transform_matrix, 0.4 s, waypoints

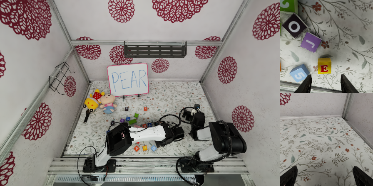R 360 -350 80, 92 -21 -32, -21 -98 4, 93. L 135 -91 56, 17 -2 -99, 29 -95 7, 47. Camera -125 51 884, 64 0 -77, 0 -100 0
right matrix: 0.323 -0.211 0.923 0.360 -0.035 -0.977 -0.211 -0.350 0.946 0.036 -0.323 0.080; gripper: 0.093
left matrix: 0.941 0.294 0.170 0.135 0.302 -0.953 -0.024 -0.091 0.155 0.074 -0.985 0.056; gripper: 0.047

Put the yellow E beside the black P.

right matrix: 0.323 -0.211 0.923 0.360 -0.035 -0.977 -0.211 -0.350 0.946 0.035 -0.323 0.080
left matrix: 0.938 0.307 0.158 0.134 0.304 -0.952 0.049 -0.090 0.166 0.002 -0.986 0.025
